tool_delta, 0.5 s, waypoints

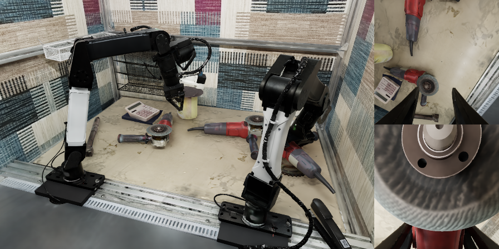R 367 519 771, -13 94 33, 96 3 29, 71. L -31 372 841, 24 96 14, 8 13 -99, 59. Camera 600, 0 48 88, 100 1 0

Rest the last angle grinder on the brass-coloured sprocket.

R515507495498507497459 L500500500500500500501
